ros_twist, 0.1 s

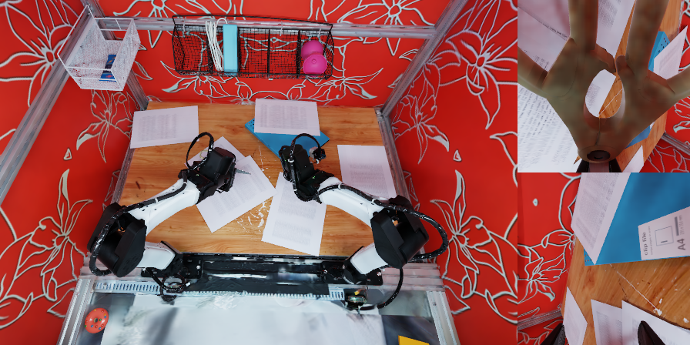R 381 -74 155, 81 19 -55, -48 -31 -82, 51. L 325 121 121, 63 -24 -74, 71 -21 67, 15. Camera -121 23 939, 47 0 -88, 3 -100 2

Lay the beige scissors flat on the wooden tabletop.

right_twist: {linear: {x: -0.027, y: 0.012, z: -0.039}, angular: {x: 0.19, y: 0.16, z: -0.03}}
right_gripper: {position: 0.050}
left_twist: {linear: {x: 0.015, y: -0.058, z: 0.013}, angular: {x: -0.09, y: -0.16, z: 0.09}}
left_gripper: {position: 0.001}
